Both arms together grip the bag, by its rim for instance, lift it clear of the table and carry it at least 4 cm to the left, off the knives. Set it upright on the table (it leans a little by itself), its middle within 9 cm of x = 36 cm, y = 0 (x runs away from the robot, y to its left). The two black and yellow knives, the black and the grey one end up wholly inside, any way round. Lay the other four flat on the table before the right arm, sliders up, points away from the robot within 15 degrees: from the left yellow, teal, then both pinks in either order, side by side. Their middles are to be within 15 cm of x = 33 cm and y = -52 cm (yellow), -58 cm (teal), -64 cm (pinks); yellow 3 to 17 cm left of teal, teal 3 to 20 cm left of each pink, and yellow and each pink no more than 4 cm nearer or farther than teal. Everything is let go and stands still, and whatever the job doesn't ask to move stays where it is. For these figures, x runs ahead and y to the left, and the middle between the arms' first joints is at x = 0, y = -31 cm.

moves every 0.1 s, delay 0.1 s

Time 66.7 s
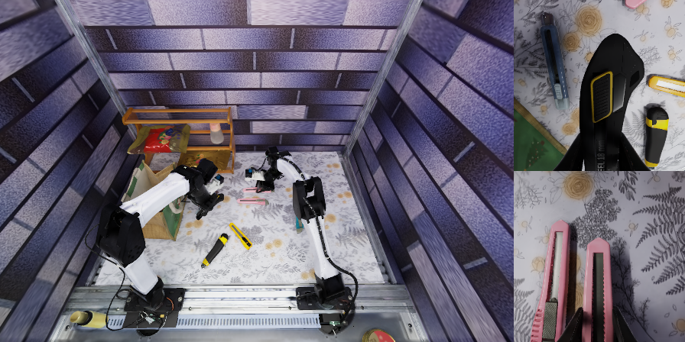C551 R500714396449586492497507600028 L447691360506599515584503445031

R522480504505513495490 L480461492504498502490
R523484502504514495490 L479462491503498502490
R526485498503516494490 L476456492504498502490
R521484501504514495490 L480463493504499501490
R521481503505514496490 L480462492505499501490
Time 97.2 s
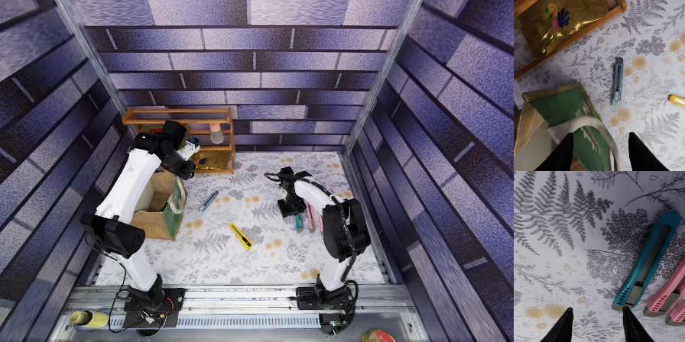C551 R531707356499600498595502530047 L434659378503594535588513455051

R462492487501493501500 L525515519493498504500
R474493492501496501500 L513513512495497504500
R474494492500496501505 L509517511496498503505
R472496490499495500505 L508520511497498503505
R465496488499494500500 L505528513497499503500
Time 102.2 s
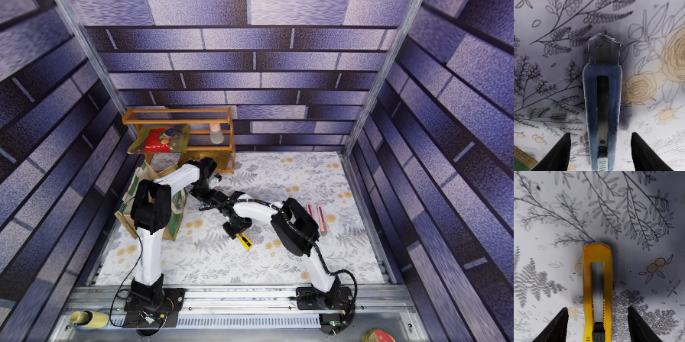C551 R480720342499600498575502566056 L438719380496600501585504448055

R502508496498500498494 L502506502500501500494
R502504497499500499494 L502504503501501500494
R501502497 L502503504
R501502498 L503502504
R501502497 L503502504
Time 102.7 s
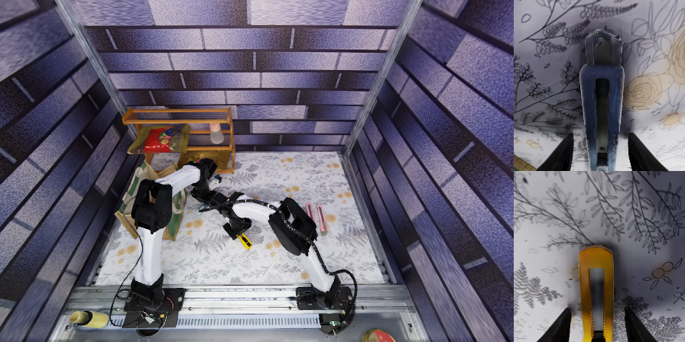C551 R480722342501600498575501566051 L438720379496600500585504448050

R501502497 L502502503
R501502497499500500460 L502501503500501499460
R502502498499500500460 L501500502500500499460
R502501498499500500470 L501500501500500499471
R501501498499500500474 L501499501500500500474
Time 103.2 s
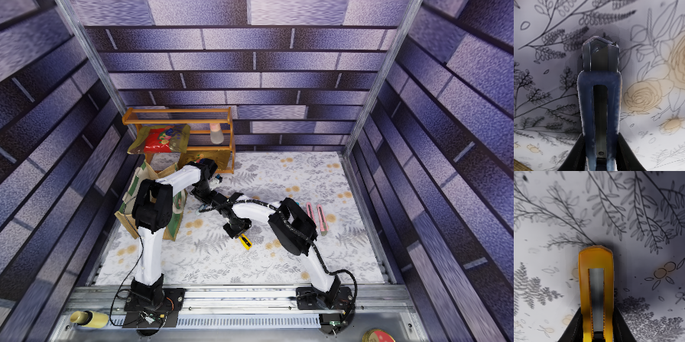C551 R480722342501600497575501566027 L439721380496600501585504447027

R501501498499500500474 L501499501500500500474
R501501499499500500474 L501499501500500500474
R504494497499500499490 L499486494497500500490
R506489495498500498490 L496473488495500501490
R507485494497500497490 L495466485493500502490
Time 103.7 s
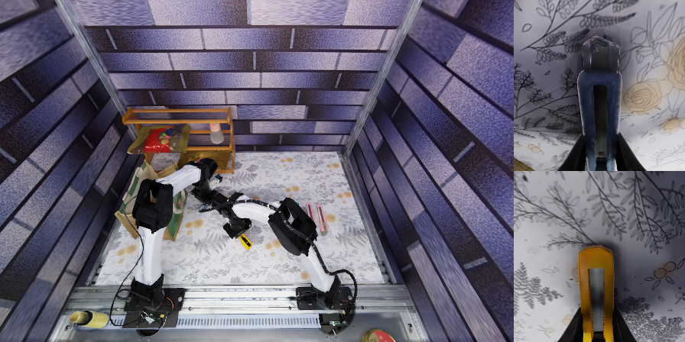C551 R480722342501600497575501566027 L439719380495600500585504447027

R506481495498500498490 L496464489496500501490
R502478498 L498465493499500501490
R498478501 L498468496
R496477503502500503490 L499469498502500499490
R496479502502500503490 L500471499
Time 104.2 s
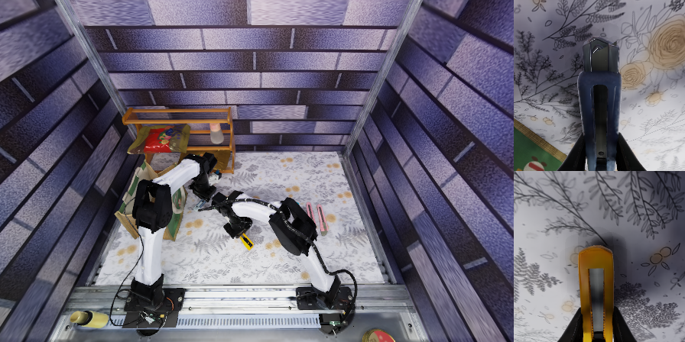C551 R481719341504600495575500566027 L439711380495600498585503447027

R498480502502500503490 L499474497
R497479502502500503490 L500474498503499499490
R495478503502500504490 L500475499503499499490
R495477504502500504490 L499476499503499499490
R495477504503500504490 L500474500504499499490
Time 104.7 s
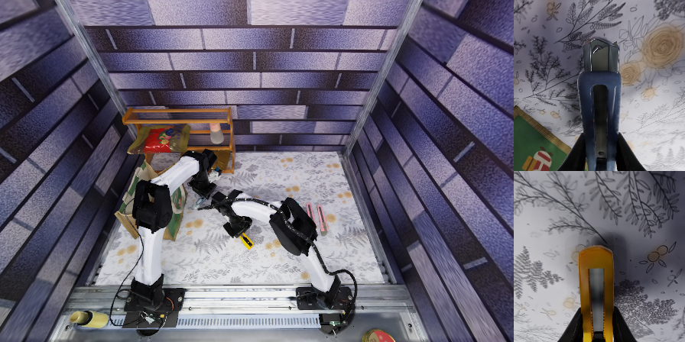C551 R481718341504600495575500566027 L439707381495600498585504447027

R496478503502500504490 L500477499503499499490
R497480502502500504490 L499480497
R497480502502500504490 L499481497
R496480502502500504490 L499483496
R496480502502500504490 L499483497
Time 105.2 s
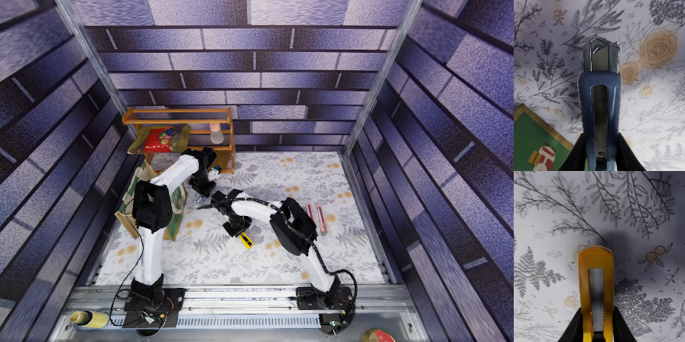C551 R481718341504600495575500566027 L439706381495600499585504447027

R496480502502500504490 L499483498
R496482502502500504490 L499484498503500499490
R498488502502500503490 L500486499503500499490
R499496501 L500491500
hold
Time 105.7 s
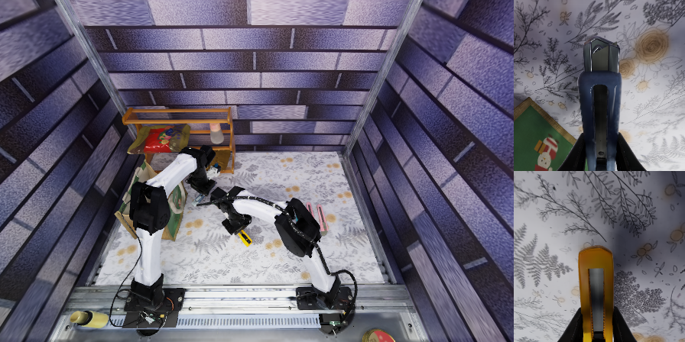C551 R480712342500600498575501566027 L439701381496600502585504447027

R501504500 L500504500
R501504500 L500505500
R501504500 L500504500
R501504500 L500504500
R501503500 L500504500
R501503500 L500504500
R501503500 L500504500
R500503499 L500504500
R500503499 L500504500
R501503499 L500504500
R501503500 L500504500
R501503499 L500504500
L500504500
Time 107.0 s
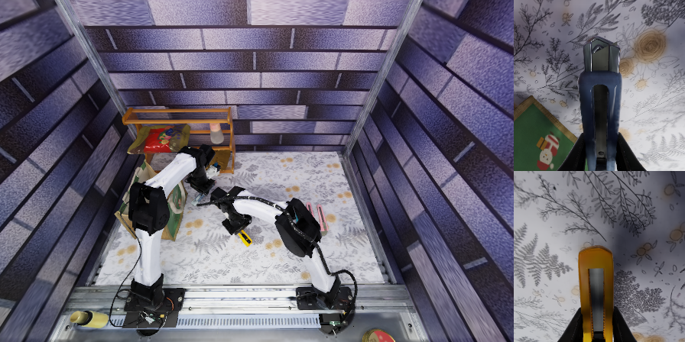C551 R480712342500600498575501566027 L439700381496600502585504447027

L500503500
L500503500
hold
hold
hold
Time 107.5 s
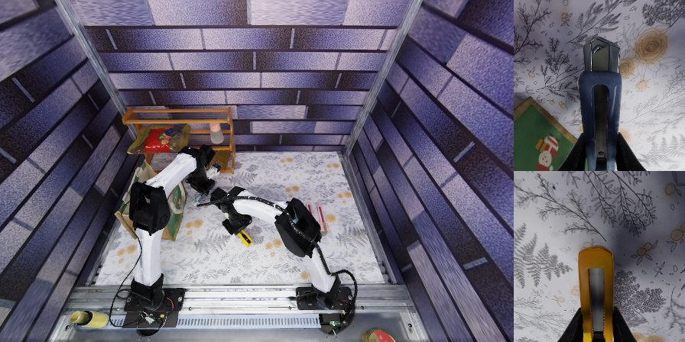C551 R480712342500600498575501566027 L439701381496600501585504447027

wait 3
R504500502499502499490 L499486496
R509499505499504500490 L499471493499499501490
R513498506499505500490 L501457496502499501490
R517497507500507499490 L504447500506498500490
R517493509501508500490 L504448500508498500490
R511490508502506502490 L502461496505498500490
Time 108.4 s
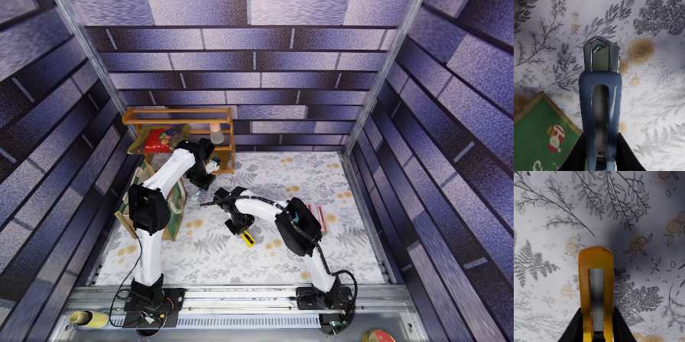C551 R485715342503600495578500563027 L441689382497600506585506448027

R510486508502506503490 L501459498508498499490
R511483509503507504490 L501454500511498498490
R513481511503508504490 L502444503516498497490
R510482509503507503490 L502448502515499497490
R511483509503507503490 L501443501517499497490
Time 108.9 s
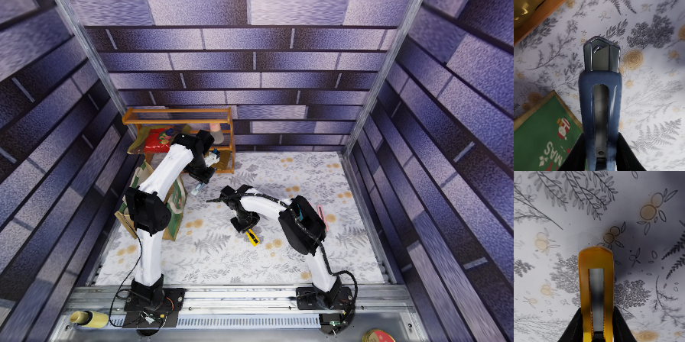C551 R490714345503600495582500557027 L443679384499599515586509450027

R513484508503507503490 L500439500517498496490
R516484509502508503490 L500438501518498496490
R518483512503509503490 L493439496517498496490
R520483513503510503490 L486442489516497497490
R522484513503511503490 L475451481513497498490
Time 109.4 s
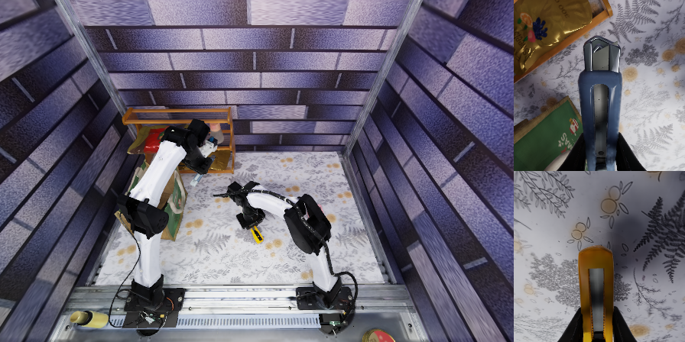C551 R496713347503600495587500550027 L443664384502596529587513452027

R523485513503512503490 L467459476510497499490
R523486514503512503490 L460467475507497500490
R523487514504512503490 L461471478507497500490
R522488513504511503490 L464474479507499500490
R522489513504511502490 L466475479508500499490
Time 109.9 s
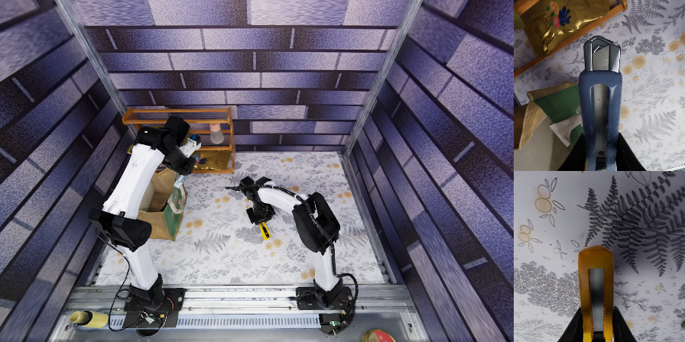C551 R506713351502600494593500537027 L429655374500594533590515458027

R522489514504511502490 L467472480512500498490
R523490514503511502490 L468471481515501497490
R524490514503512502490 L469470480517502496490
R524489513504512502490 L470470482518502496490
R523489513504511502490 L471474485517502497490
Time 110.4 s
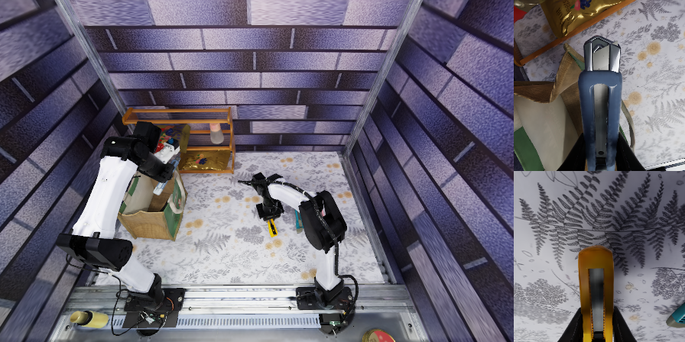C551 R515714356502600494597500523027 L414650364500591541591516463027

R523489513504511502490 L473479488516503498490
R523489514504511502490 L478492494513503500490
R524490514504511502490 L482502500511503502490
R524491513504510502490 L489514506509503503490
R523491513504509502490 L491519510508503503490
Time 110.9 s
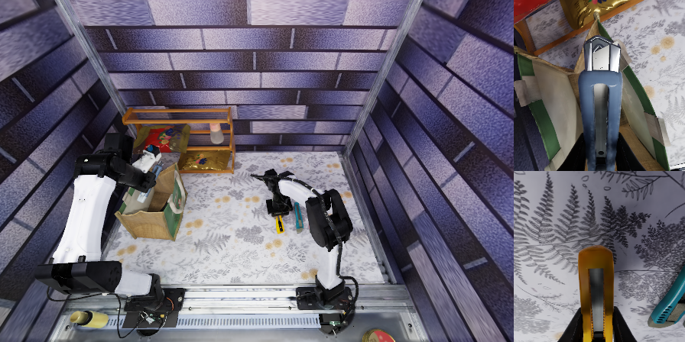C551 R525714360501600494600500510027 L404654358499589545592518465027

R520492513505507502490 L492522512508502503490
R519493513505506502490 L490521513508502503490
R515496512505503502490 L490520513509501503490
R513498512505502502490 L489520513509501504490
R509502510504500501490 L490521513507501504490
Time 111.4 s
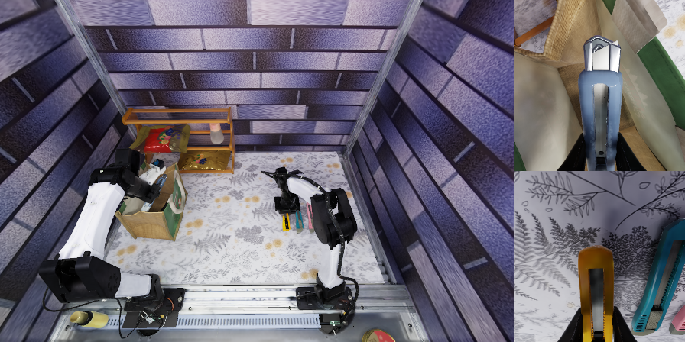C551 R532716363500600495600500501027 L401672358499592540591517463027

R507505508504499501490 L489522514506501504490
R504507505503499501490 L488523515505501504490
R504510504 L488527515503500504490
R503509504 L489528514501500503490
R503508503 L489527513501500503490
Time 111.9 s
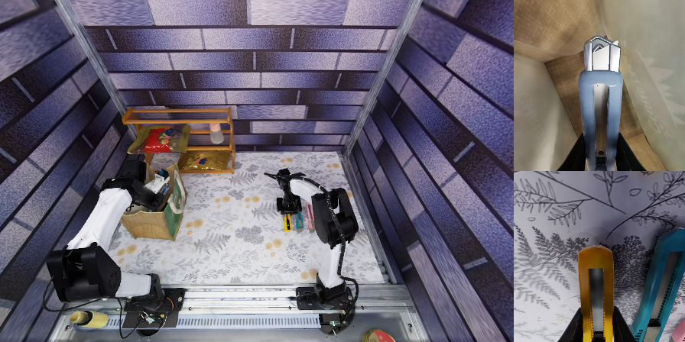C551 R534719364499600498600501501027 L399687359497594535591517462027

R503507502500499500490 L490520511501500503490
R503506501 L492516508501500502490
R502503502499500500514 L494506508503500502514
R502501502500500500514 L494499507504500502514
R502500502500500500512 L495494508505500502513
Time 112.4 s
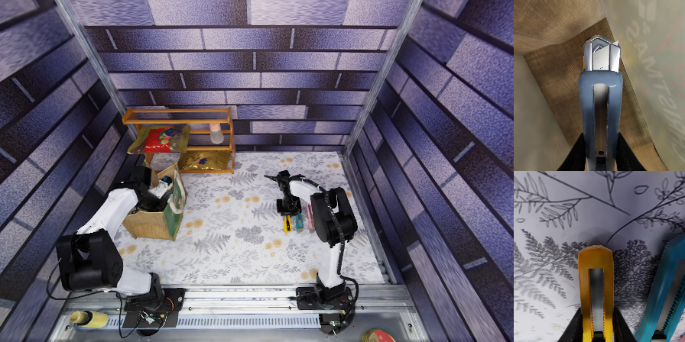C551 R534721364499600497600501502039 L398696359497595531591515462039

R502499502 L495494507504500502500
R502499502 L496494506504500502500
R502499502 L496494505503500502500
R503490496498500499500 L500482498503501500500
R504481490495500499500 L504471491
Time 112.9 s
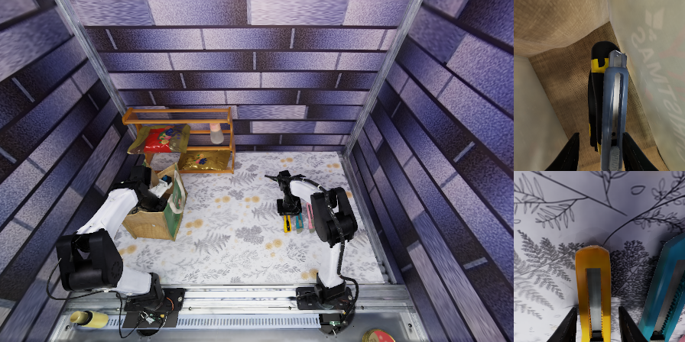C551 R535721363500600496600500501040 L397695360496595532591517462040

R504463489494499498500 L508448489506501499500
R504447490495499499500 L512429490509502498500
R500435500501500500500 L515420493511501497500
R498429506506500502500 L517421494510502496500
R499446503505500502500 L518441492506501495500
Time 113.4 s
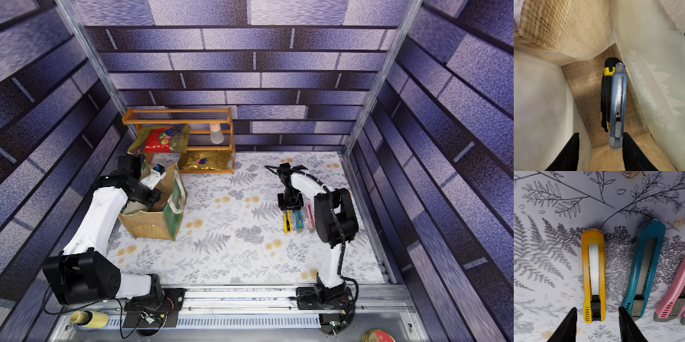C551 R534706365500600495600500502040 L398670360495589545590524464040

R501467497 L515460490502501495500
R503485491 L513475489499500495500
R502491492 L511480491499500495500
R501491496 L511483494500500495500
R500491498 L510487496500501496500
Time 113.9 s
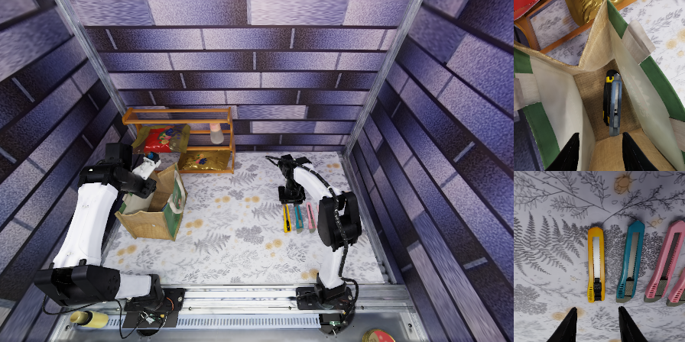C551 R534700365500600495600500502040 L400657359496587549591524465040

R500492500 L510489497500501496500
R499493502 L509488499500501496500
R499496502 L509487499501501496500
R499499502 L509487499501501496500
L509490498500501497500
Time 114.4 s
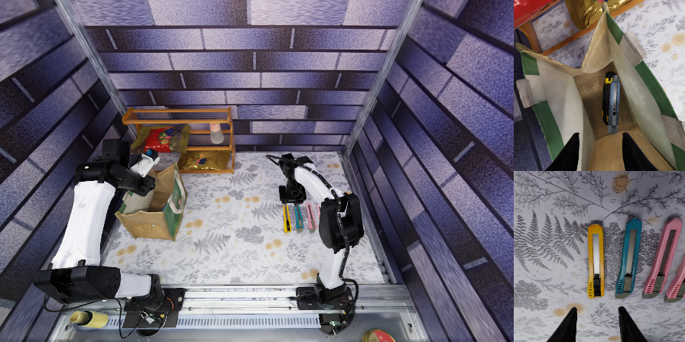C551 R535698364499600497600501502040 L401654359497587550591523465040

L508493499500501497500
L508496499500500497500
L507497499500500497500
L507496499
L506496499
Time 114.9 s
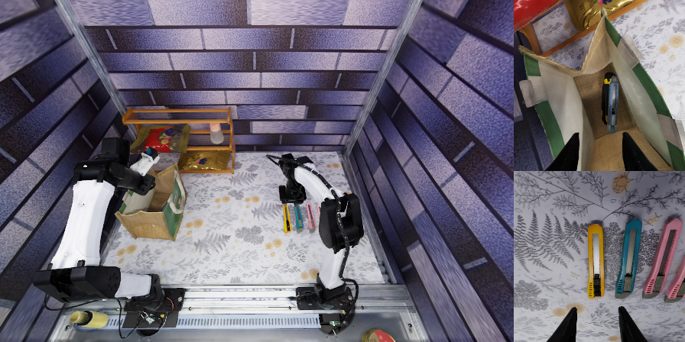C551 R535698364499600497600501502040 L402653359498587549591522465040

L505496499
L504497500
L503499500
hold
hold
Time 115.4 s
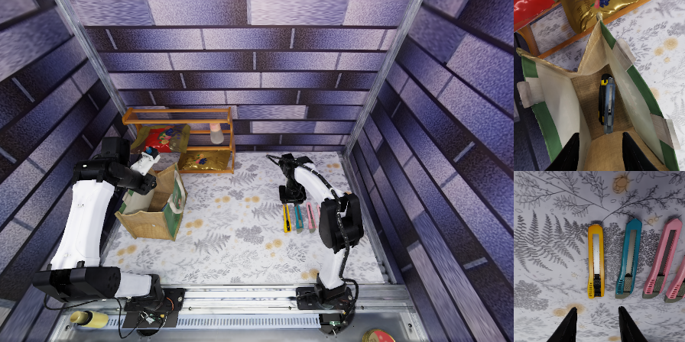C551 R534698365499600497600501502040 L404652359500587550591520465040

hold
hold
hold
hold
hold
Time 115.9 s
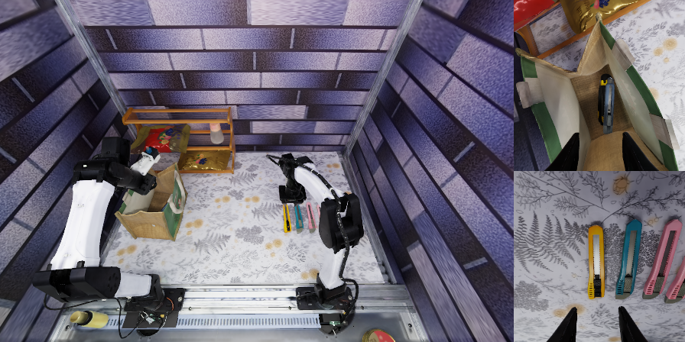C551 R534698365499600497600501502040 L404652359500587550591520465040

hold
hold
hold
hold
hold
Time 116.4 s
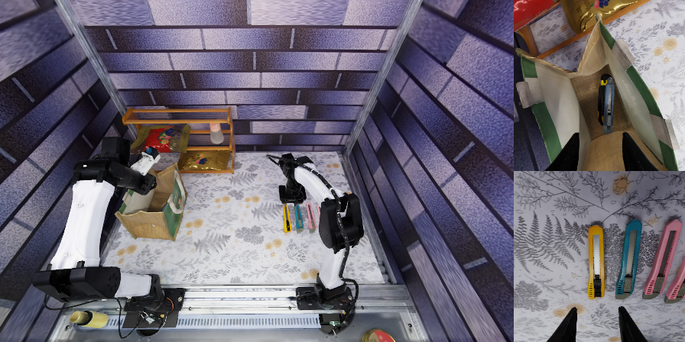C551 R534698365499600497600501502040 L404652359500587550591520465040

hold
hold
hold
hold
hold
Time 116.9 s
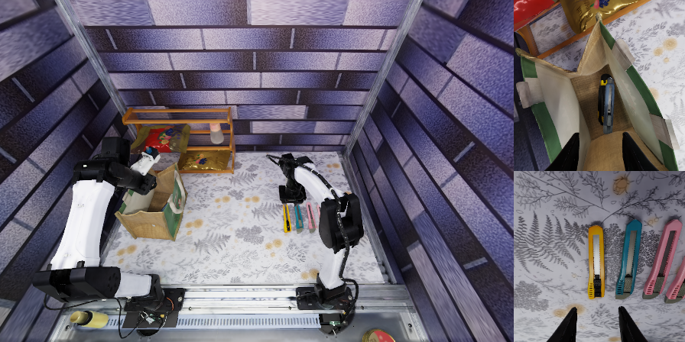C551 R534698365499600497600501502040 L404652359500587550591520465040

done
